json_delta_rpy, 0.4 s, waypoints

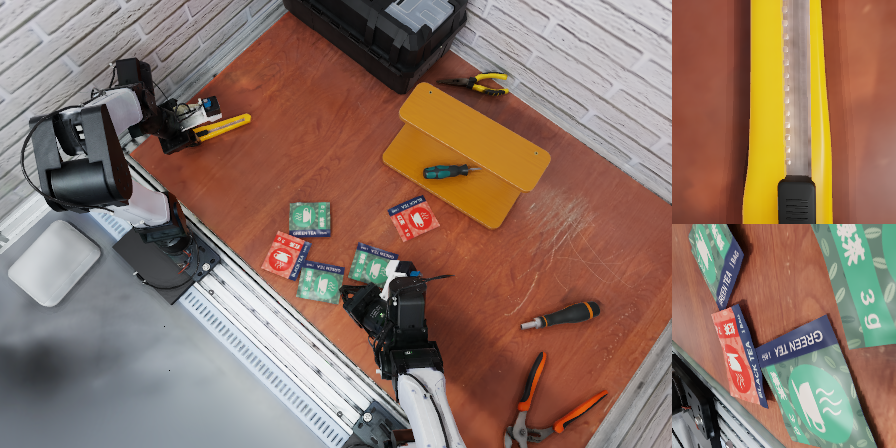R 146 -36 62, 3 78 -63, -4 -63 -78, 0. L 191 459 17, 37 -3 -93, -45 -88 -15, 32. Camera 32 -116 957, 22 20 -96, 66 -75 0

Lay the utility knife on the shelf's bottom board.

{"right": {"rotation": {"roll": -0.1, "pitch": 0.0, "yaw": -0.1}}, "left": {"position": {"x": -5.4, "y": -4.4, "z": 41.1}, "rotation": {"roll": -0.3, "pitch": 1.4, "yaw": 0.0}, "grip": 0.31}}
